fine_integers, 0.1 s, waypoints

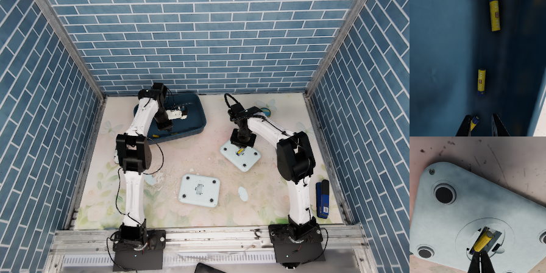R 380 -135 49, 0 0 -100, -38 -92 0, 0. L 486 205 78, 5 -16 -99, -95 -30 0, 18. Camera -112 43 980, 51 -1 -86, -4 -100 -1
38007,-13485,4894,-30775,6077,-25,0,48567,20492,7804,24547,-17933,2091,1811

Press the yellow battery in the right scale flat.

37967,-13490,4860,-30801,6096,-14,0,49009,19128,5314,23886,-18061,2265,1724
